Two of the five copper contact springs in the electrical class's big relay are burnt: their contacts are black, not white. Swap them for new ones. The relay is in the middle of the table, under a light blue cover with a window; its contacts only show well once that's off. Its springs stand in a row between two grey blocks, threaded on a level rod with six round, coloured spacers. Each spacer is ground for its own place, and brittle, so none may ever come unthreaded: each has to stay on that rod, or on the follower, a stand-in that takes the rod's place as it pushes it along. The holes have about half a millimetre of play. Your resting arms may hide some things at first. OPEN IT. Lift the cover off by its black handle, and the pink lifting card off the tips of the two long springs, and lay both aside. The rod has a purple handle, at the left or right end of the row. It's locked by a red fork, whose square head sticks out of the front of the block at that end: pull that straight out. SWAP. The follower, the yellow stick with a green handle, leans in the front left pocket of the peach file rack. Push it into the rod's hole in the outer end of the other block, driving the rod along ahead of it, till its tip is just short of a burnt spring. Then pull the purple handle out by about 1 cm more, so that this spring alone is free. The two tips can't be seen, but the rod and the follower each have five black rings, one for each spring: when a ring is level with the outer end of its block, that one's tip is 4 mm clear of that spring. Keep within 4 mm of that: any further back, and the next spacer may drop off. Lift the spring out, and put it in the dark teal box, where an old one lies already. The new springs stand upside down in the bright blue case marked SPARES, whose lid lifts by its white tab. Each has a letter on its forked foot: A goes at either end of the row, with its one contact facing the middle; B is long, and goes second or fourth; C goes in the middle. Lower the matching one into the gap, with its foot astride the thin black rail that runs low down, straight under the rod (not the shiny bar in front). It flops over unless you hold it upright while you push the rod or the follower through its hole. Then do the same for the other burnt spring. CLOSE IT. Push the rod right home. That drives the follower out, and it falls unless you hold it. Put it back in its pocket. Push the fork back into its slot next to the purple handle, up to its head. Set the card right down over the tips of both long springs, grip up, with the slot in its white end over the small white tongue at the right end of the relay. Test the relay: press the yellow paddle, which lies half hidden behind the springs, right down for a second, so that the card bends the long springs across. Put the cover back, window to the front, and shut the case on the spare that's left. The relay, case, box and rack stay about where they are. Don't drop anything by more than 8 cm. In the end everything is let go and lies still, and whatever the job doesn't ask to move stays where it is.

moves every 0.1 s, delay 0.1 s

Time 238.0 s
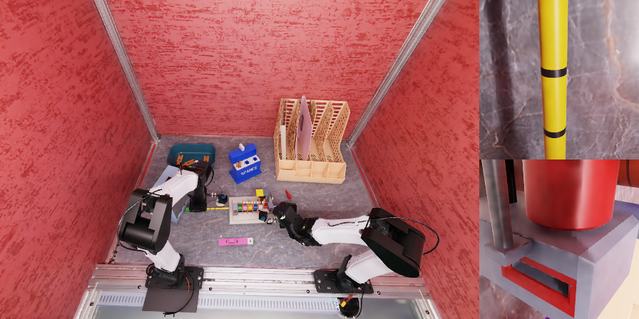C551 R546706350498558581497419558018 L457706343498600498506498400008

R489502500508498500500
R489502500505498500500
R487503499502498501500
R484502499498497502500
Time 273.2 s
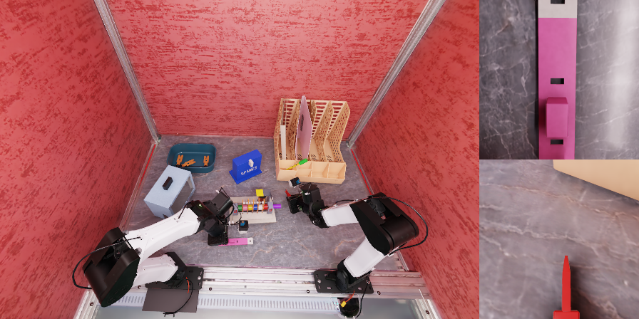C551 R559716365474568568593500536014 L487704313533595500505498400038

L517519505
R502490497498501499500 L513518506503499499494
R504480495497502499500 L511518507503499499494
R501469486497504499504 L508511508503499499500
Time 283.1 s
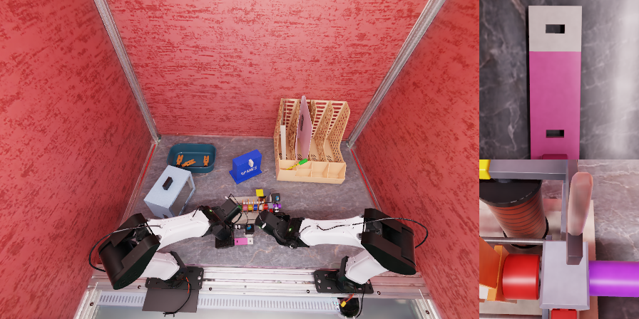C551 R533705340496569573600499506013 L492713313533595500505499400027

R502500498500500499515 L500500500500500500488
R503501495499500498509 L500500500500500500495
R504501495498500498507 L500485500500499500495
R505501496 L500470501500499500495
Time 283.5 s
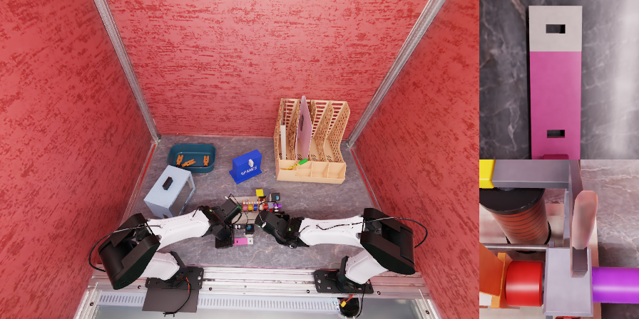C551 R533705340496568573600500506029 L492713313532595500505498400014

R505502496 L500469501
R505501495 L498478500
R504501495 L494494495
R504501496 L493501494498499502490
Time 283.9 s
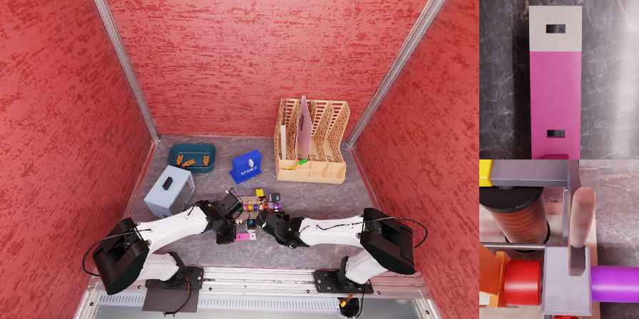C551 R533705340496568573600499506030 L493705315534594502505500400014

R503500497 L496500497
R501499498 L497500498
R499498499 L497499499
R498498499 L498500499
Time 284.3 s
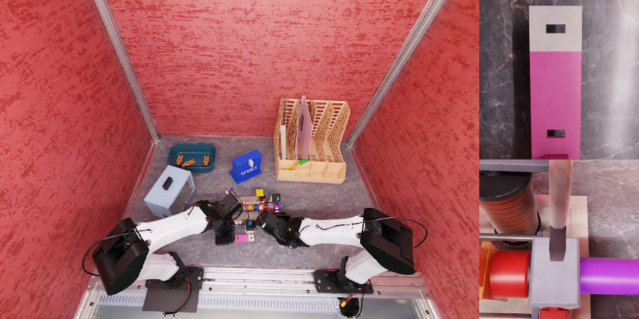C551 R534706340498569572600497505030 L492705314533594500505499400013

R498497499 L498500499
R498497500 L498502498
R498498500 L498502499
L498502499
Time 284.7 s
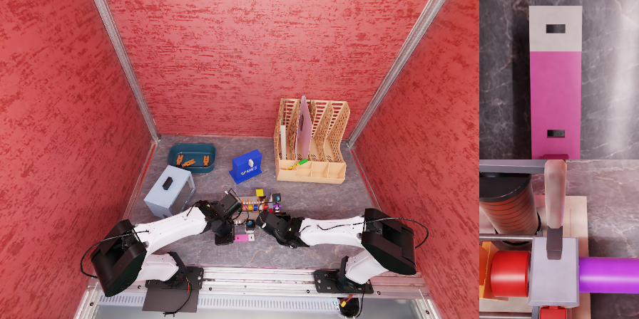C551 R534705339498569572600498505030 L492704314533594501506499400013

hold
hold
R495489491501499501500
R492478482501498502500
R508477483498494500500
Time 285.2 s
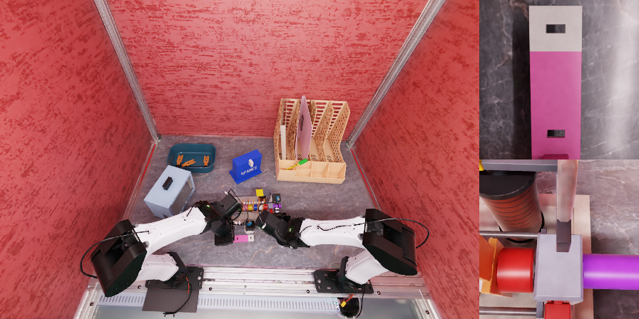C551 R532703337495569572600499508030 L492705313533594501506499400013

R529483491495493497500
R546494496493491493500
R552502496491488490495
R549503495491484489495
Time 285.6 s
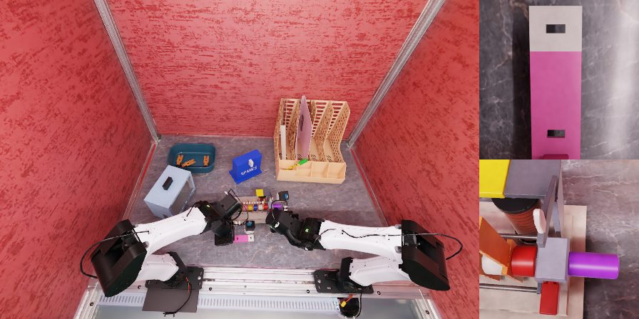C551 R538694335488570571599505512029 L492705313533594501506499400013

R543500495491482491500
R544492497492479492500 L504488505499500501490
R547486498492475493500 L508475510499500502490
R541494496492477492495 L514463517
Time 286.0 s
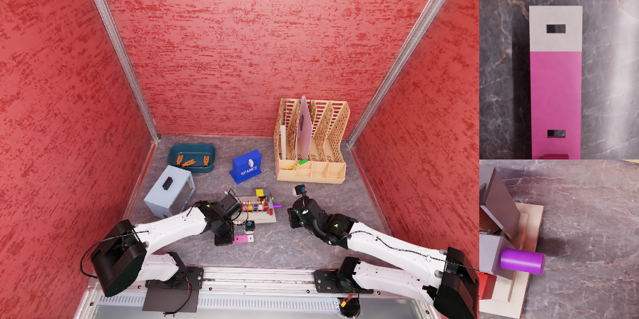C551 R554688337483573566598504521025 L492704313532595500506498400013

R530502492492479492495 L518459523
R517507490492480492500 L515464521
R507506492494485495500 L513468521498500503490
R501502495497489497500 L513469522498500503490
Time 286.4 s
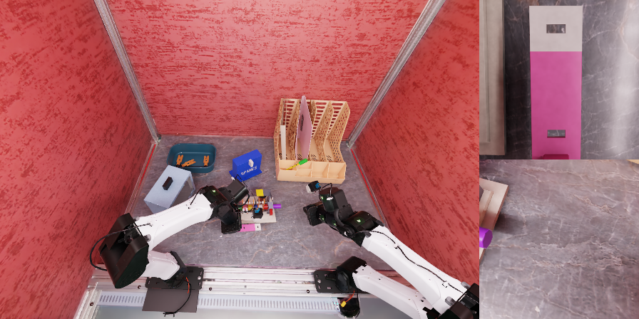C551 R568687337480579558595500532021 L499690321533594501507499400013

R495500496499491499500 L514468524498501503490
R496499498500494500500 L515470526
R497498500500496500500 L515472527498501502490
R498499501500497500500 L515475527498501502490
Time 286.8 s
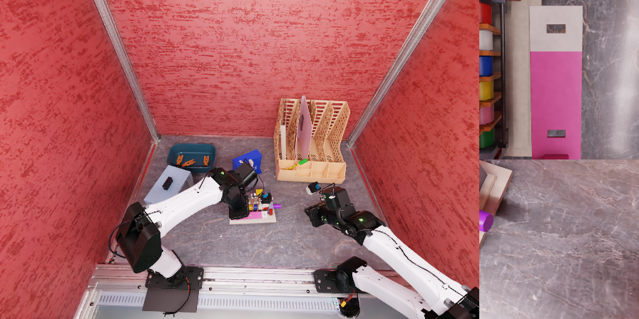C551 R567687336478580556593500537021 L505680329533595501508499400013

R498499501 L515480529
L515486529499501501490
L514491526
L511494522500501500490
